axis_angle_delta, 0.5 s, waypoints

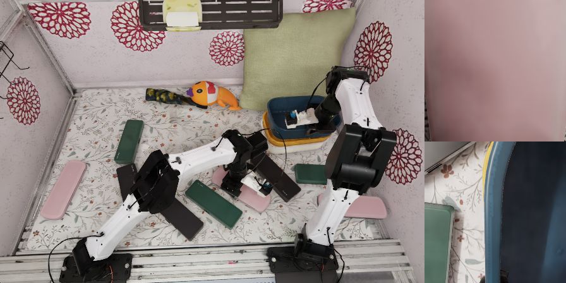R 369 -376 150, 8 16 -98, 99 6 9, 5. L 234 -143 18, -13 -15 -98, -79 61 2, 76. Camera -139 -30 838, 57 -2 -82, -4 -100 0

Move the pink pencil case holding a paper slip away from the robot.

right position: 0.7 -0.2 -3.9; rotation: -0.35 -0.93 -0.12 2.3; gripper: 0.0
left position: 4.5 3.9 6.4; rotation: -0.01 -0.18 0.98 12.2; gripper: 3.5
